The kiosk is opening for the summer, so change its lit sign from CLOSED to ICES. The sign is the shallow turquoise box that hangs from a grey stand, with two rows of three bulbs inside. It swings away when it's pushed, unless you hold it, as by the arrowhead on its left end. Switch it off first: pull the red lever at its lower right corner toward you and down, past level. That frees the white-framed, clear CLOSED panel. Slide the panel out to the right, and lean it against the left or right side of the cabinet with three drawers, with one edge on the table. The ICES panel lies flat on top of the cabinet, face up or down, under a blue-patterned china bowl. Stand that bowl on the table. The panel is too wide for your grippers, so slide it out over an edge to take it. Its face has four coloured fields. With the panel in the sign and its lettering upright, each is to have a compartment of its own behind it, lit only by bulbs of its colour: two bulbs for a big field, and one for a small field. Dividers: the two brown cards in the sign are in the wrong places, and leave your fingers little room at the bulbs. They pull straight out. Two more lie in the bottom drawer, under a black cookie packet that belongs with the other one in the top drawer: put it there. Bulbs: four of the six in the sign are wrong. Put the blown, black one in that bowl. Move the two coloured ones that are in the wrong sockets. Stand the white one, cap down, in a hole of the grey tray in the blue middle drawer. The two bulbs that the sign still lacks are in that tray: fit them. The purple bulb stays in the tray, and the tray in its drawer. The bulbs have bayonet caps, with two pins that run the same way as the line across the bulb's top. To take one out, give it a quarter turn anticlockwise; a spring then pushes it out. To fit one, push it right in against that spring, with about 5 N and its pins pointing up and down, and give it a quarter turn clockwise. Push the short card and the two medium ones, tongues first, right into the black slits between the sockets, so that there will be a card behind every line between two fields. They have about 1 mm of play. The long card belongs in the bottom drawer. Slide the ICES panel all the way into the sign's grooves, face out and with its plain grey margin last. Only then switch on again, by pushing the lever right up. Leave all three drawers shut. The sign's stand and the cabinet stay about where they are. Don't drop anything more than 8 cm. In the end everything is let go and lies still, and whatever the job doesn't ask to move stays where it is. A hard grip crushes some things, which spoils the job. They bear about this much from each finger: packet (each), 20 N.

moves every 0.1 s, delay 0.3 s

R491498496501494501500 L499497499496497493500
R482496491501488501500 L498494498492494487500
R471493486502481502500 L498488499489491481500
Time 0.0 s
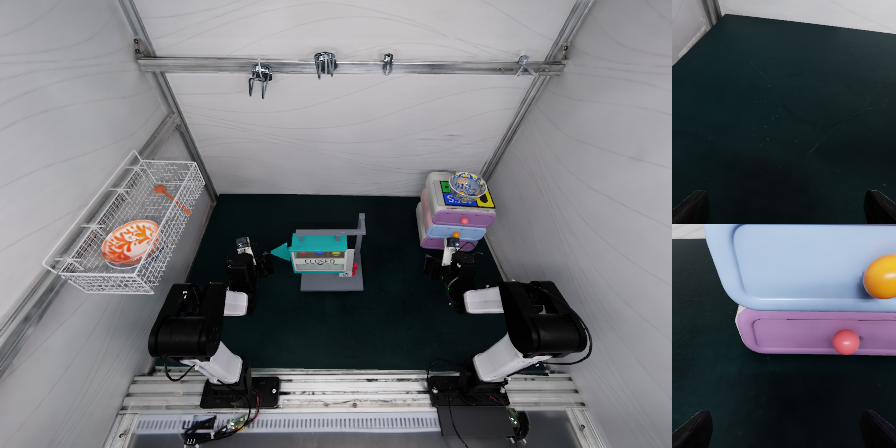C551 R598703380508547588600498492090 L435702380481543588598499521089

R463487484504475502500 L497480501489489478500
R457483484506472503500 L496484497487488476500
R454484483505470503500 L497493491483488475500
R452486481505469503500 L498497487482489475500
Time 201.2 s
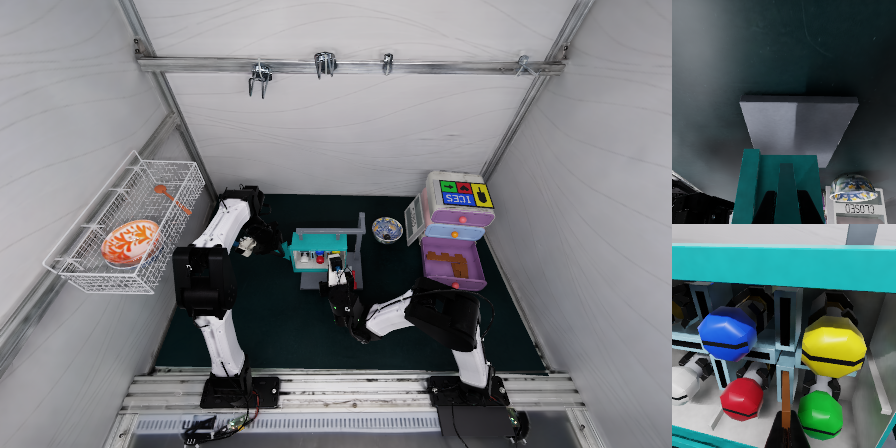C551 R501687364478511597598500522003 L465688370541591498501502600010

R498494501497509500498
R498495501498510500498
R497495502499511500498
R496495502500512500498
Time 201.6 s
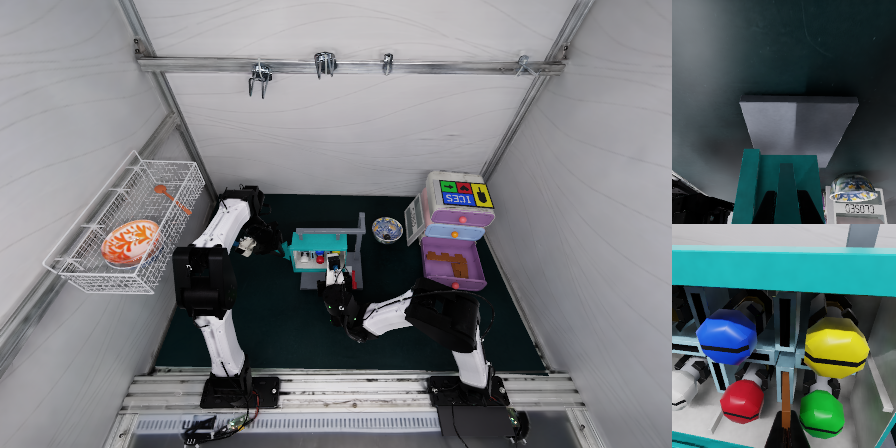C551 R501687364484513598599500516003 L465688370541591498501502600010

R496496501501512499498
R497496500501509499498
R497495499501506499498
R498496499500503499498
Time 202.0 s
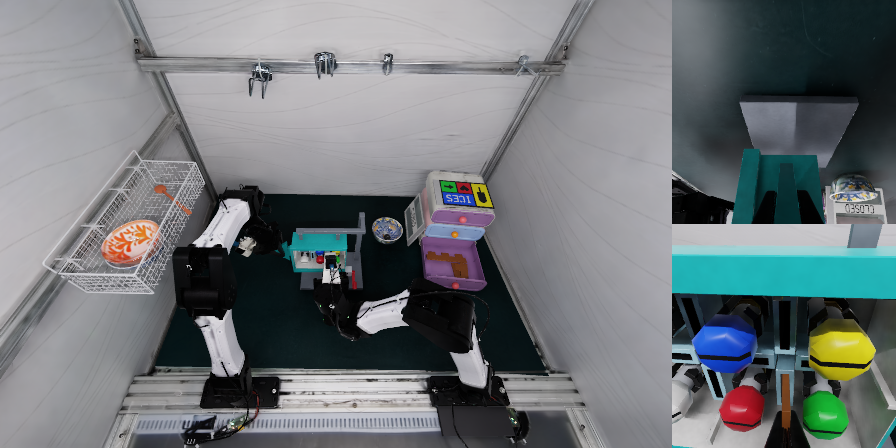C551 R500687365493514599600500507003 L465688370541591498501502600010

R498496499
R498497500501502499498
R498497501503502499498
R498498503504502499498
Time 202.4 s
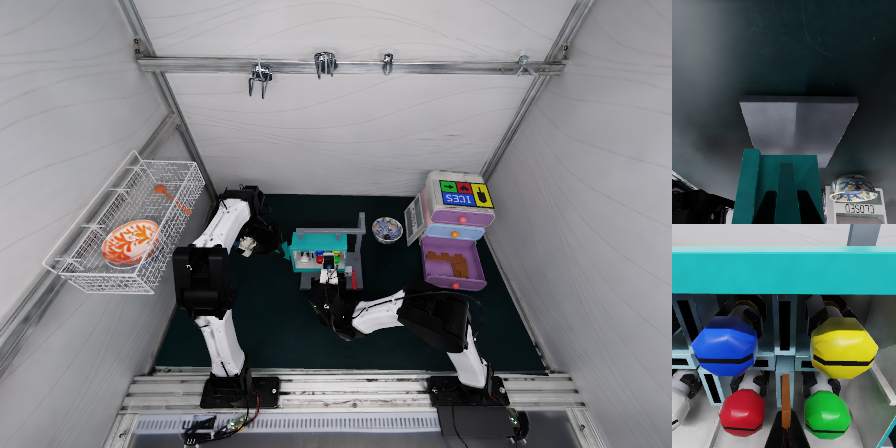C551 R500687365498513599600500502003 L465688370541591498501502600010

R498498504505502500498
R498499505505501499498
R498499507505500499498
R498500508505500499498
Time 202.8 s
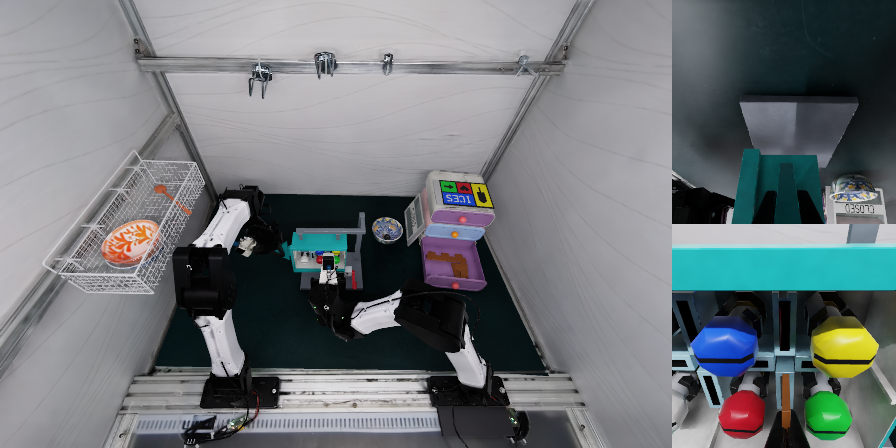C551 R500687366499511599600500501003 L465688370541591498501502600010

R498501509505499499498
R498500508503499499498
R498500506
R498500505
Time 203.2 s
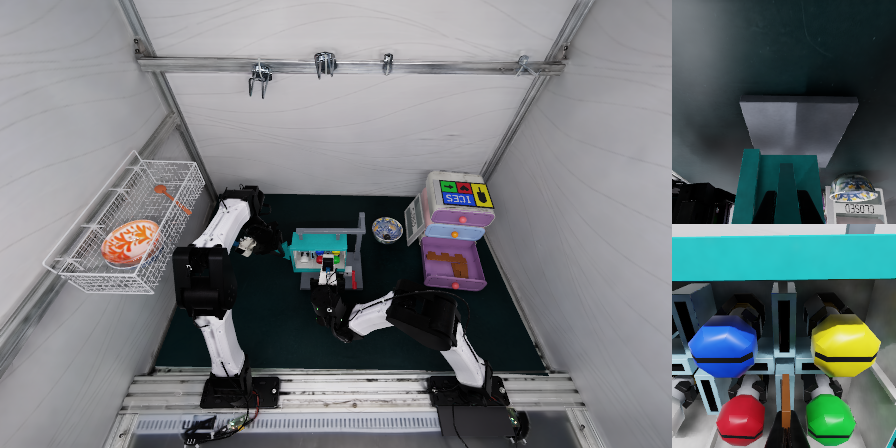C551 R500687367501505600600501499003 L465688370541591498501502600010

R498500505
R498500505
R498500504
R498500504
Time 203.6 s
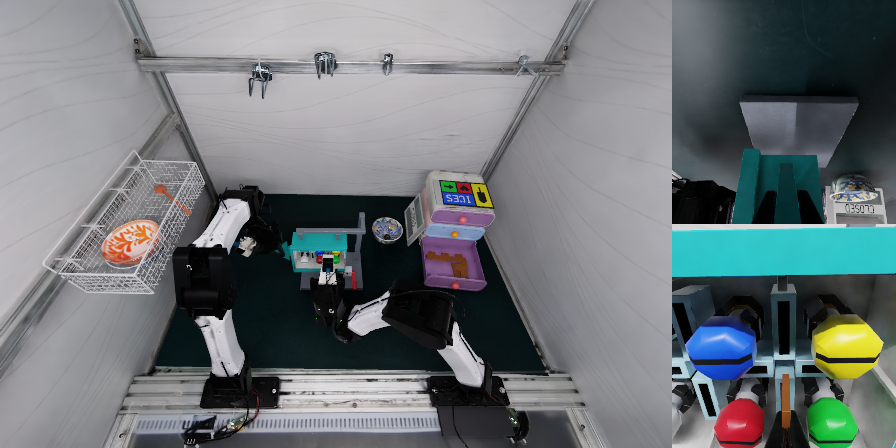C551 R500687367501503600600501499003 L465688370541591498501502600010

R498500504
R498500503
R498500503
R498500502
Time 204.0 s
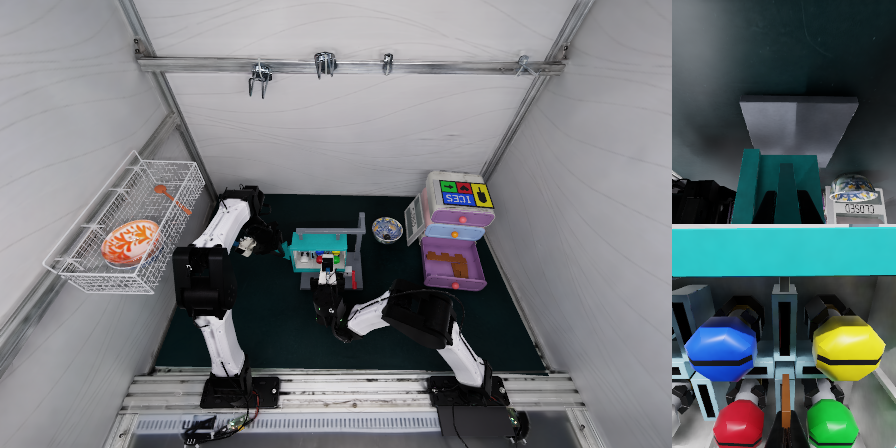C551 R500687368501503600600500499003 L465688371541591498501501600010

R498500501
R498500501 L500500498
R498500500 L500501497
R498500500 L500501497
